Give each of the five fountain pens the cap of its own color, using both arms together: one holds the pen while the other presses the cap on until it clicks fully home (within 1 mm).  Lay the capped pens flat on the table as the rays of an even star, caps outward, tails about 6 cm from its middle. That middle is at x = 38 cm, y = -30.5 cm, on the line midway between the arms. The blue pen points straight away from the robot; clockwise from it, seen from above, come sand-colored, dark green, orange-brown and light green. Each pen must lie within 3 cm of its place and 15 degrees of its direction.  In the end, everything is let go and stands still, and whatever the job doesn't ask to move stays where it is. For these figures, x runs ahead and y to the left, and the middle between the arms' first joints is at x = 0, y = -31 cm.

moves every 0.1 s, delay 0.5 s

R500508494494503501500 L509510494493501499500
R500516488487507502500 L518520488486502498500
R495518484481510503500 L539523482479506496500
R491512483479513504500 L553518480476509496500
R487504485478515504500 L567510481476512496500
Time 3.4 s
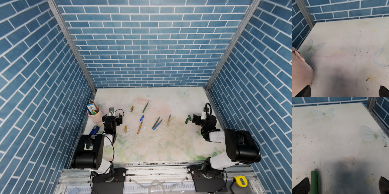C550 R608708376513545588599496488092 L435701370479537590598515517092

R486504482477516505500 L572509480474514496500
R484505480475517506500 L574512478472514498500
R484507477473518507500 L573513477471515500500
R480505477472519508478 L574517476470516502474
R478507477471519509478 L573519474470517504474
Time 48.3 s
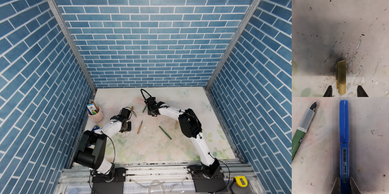C550 R515724392500588548600498505015 L460715350498595531600500507033

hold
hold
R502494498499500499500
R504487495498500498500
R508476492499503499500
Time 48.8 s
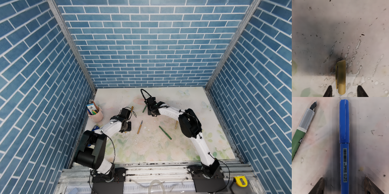C550 R515724392500588548600498505052 L460715350498595531600500507033

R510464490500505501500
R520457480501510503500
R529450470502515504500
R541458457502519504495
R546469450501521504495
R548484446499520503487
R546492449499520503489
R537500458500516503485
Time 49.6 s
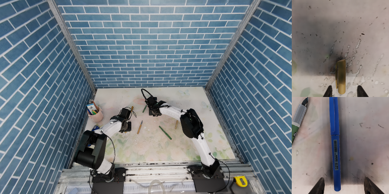C550 R520718387504589545600497498052 L460715350498595531600500507033

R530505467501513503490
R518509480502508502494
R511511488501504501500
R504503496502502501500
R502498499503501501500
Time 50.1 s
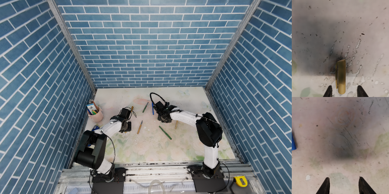C550 R540714367513591539597497475033 L460715350498595531600500507033

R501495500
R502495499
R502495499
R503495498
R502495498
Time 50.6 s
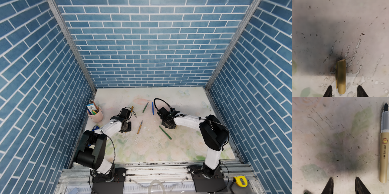C550 R544719361515592537595497469027 L460715350498595531600500507033

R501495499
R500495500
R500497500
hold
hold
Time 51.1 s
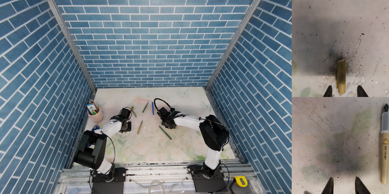C550 R545719361516591538595497469027 L460715350498595531600500507033

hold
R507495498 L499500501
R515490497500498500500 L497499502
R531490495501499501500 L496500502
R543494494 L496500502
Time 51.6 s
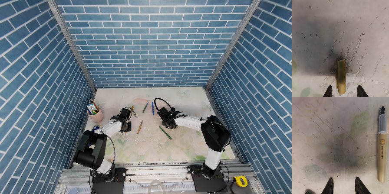C550 R545718361515591539595498469027 L460715350498595531600500507033

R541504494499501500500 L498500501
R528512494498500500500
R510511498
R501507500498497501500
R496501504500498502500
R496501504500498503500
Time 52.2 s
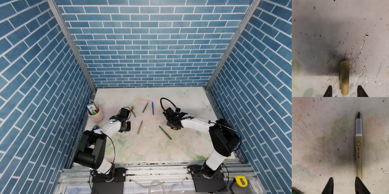C550 R558715359517590540594498466027 L459715350498595530600500508033

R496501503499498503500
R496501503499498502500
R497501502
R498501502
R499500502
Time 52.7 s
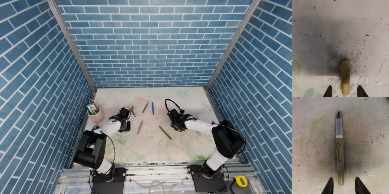C550 R561717357518590539594496466027 L459715350498595530600500507033

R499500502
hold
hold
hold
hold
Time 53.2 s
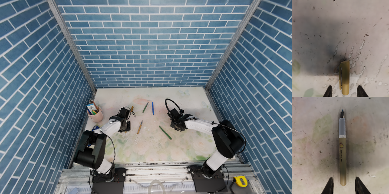C550 R561717358516591538594497467027 L459715350498595530600500507033

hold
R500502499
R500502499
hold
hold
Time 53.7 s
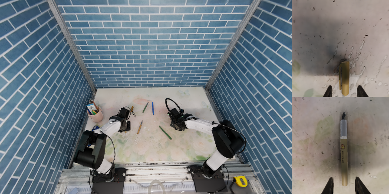C550 R560717358516591539595498467027 L459715350498595531600500507033

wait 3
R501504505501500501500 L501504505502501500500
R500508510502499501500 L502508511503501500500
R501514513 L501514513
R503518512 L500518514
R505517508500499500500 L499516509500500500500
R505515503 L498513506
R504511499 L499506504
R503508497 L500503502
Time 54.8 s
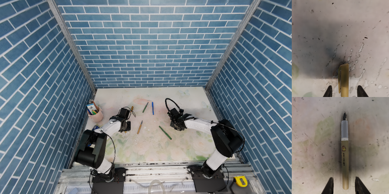C550 R560719360515591539594498467027 L459718352499595532600499506033

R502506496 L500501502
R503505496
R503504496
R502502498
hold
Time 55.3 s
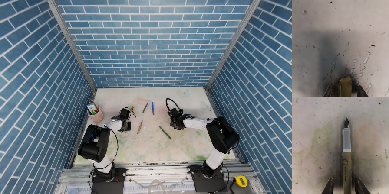C550 R561723363515590540594498467027 L459722354498595532600500506033

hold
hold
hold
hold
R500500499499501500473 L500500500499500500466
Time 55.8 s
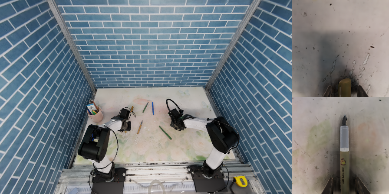C550 R562724362515591539595498468027 L459722354499595532600500506033

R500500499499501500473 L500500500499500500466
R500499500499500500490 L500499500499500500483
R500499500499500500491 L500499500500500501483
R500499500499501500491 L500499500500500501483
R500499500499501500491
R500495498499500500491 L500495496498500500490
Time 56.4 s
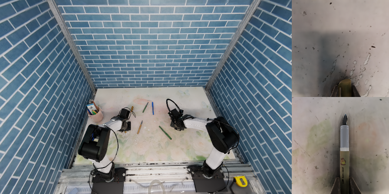C550 R562725362515591539595498468010 L458723354499595531600499506017

R500490497498499499491 L500490493496499500490
R494481498500495503491 L507480497497496494490
R488471501502491507491 L515469502500493488490
R476461502506481516491 L529459517506485474490
R467455504510473523491 L540451528510478463490
R462459497510465529491 L546451537514474456490
R459467491508460531491 L550451543518473452490
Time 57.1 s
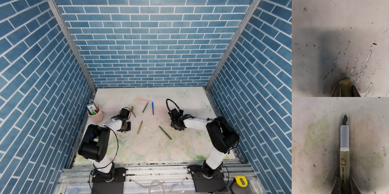C550 R562724360516592536595496469010 L458722352498596528600500506017

R459475486504458533491 L549453542521473452490
R459476484502457534491 L546455538523474453490
R461477480500458535491 L542459531523476457490
R462477477497458535491 L541457529525478460490
R464480476493459534491 L538455527527479462490
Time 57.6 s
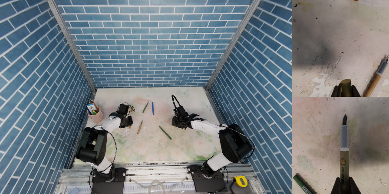C550 R555712359482590540597522495010 L469710361524589540589464527017

R466480476489461533491 L534455527528479464490
R469477478488464531491 L529459524527479466490
R472475478487467530491 L525462521527479468490
R476477482488472525491 L524464517526479470490
R480480485489476522491 L523465514526479471490
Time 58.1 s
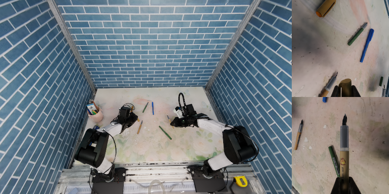C550 R546708353438577514577557529010 L483704369542562566555424536017

R484483488491482517491 L523471509523482476490
R486484490493486514491 L521477504519485480490
R489487492496491511491 L520479499514491486490
R490489496498494509491 L521479496510496489490
R491491496498496507491 L514477497508498491490
